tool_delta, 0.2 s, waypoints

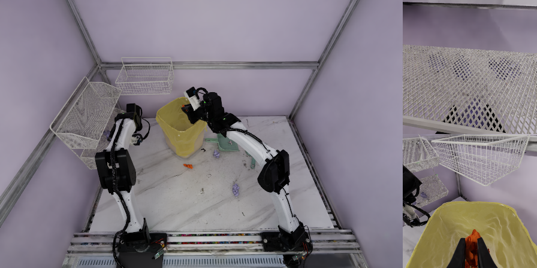R -74 586 627, -75 28 60, 63 2 77, 12. L -440 702 549, -83 55 8, -4 7 -100, 28. Camera 904, 0 78 63, 100 0 0

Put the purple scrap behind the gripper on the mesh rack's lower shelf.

R525506498495510499488 L508505512494513506475
